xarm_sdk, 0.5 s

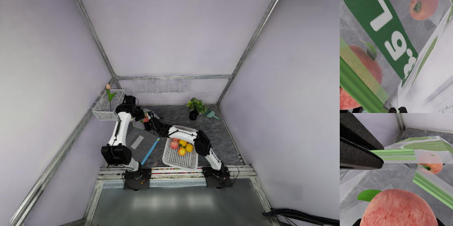R 351 246 202, 64 64 -42, 57 -77 -30, 65. L 378 271 267, 48 -25 -84, 86 34 39, 1. Camera -115 66 884, 64 -2 -77, -2 -100 0
right.set_servo_cartesian([350.5, 246.3, 202.3, -144.3, -58.9, 4.9])
right.set_gripper_position(609)
left.set_servo_cartesian([377.9, 270.7, 267.2, 155.0, 22.2, 101.7])
left.set_gripper_position(11)

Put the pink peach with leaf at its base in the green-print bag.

right.set_servo_cartesian([355.0, 247.6, 204.0, -142.0, -58.5, 0.4])
right.set_gripper_position(487)
left.set_servo_cartesian([377.9, 270.7, 267.2, 155.1, 22.2, 101.7])
left.set_gripper_position(0)
